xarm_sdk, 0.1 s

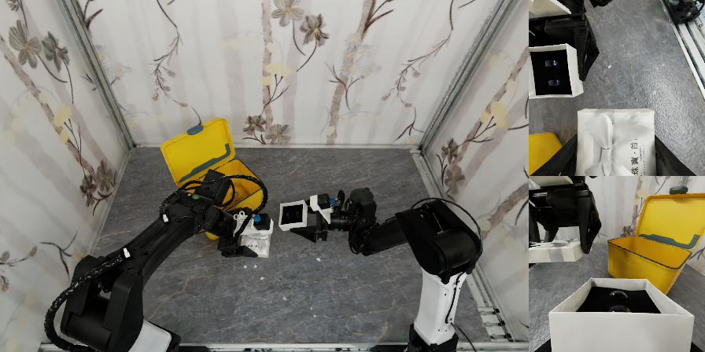R 337 -24 125, 11 99 -9, 99 -10 6, 68. L 251 92 156, 1 -68 -73, -98 13 -13, 72. Camera -137 79 879, 64 -1 -77, -1 -100 1
right.set_servo_cartesian([337.2, -23.8, 124.6, 146.3, -83.4, 117.4])
right.set_gripper_position(612)
left.set_servo_cartesian([251.2, 91.8, 156.4, -169.8, -41.9, -104.2])
left.set_gripper_position(650)

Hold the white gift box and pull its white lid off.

right.set_servo_cartesian([334.5, -26.5, 127.1, 149.5, -83.5, 113.8])
right.set_gripper_position(580)
left.set_servo_cartesian([239.4, 74.4, 79.8, -168.0, -36.3, -104.2])
left.set_gripper_position(629)
